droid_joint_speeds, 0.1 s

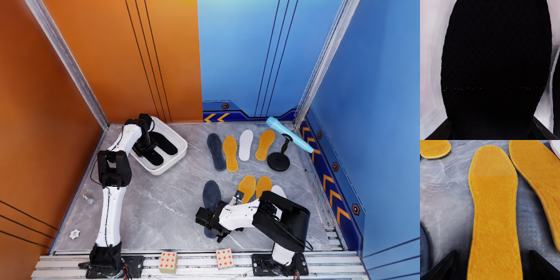R joints 63 98 41 -37 45 97, 207 -159 13, 61 -38 -69, -53 -85 0, 83. L joints -4 150 137 -69 -8 -48, 532 290 20, 14 14 -98, 71 -70 0, 71. Camera -129 -56 878, 65 0 -76, -1 -100 -1

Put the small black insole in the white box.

[0.00, 0.00, -0.01, 0.02, 0.03, -0.01, 0.54, 0.01, 0.03, 0.00, 0.02, -0.01, 0.01, 0.08]
